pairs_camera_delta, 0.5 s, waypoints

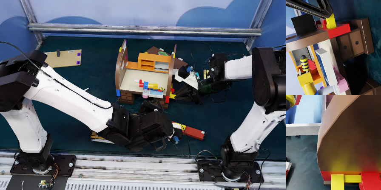R 138 3 828, -80 28 52, 17 -73 66, 10. L 37 46 712, 33 -39 86, -33 80 49, 51. Camera 686, 0 -68 -74

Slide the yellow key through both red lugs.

R: position x=+3 y=-14 z=+11 rotation rx=+1.0 ry=+0.4 rz=-0.8 grip=-10 | L: position x=+0 y=+0 z=+0 rotation rx=+0.1 ry=+0.1 rz=-0.1 grip=+1
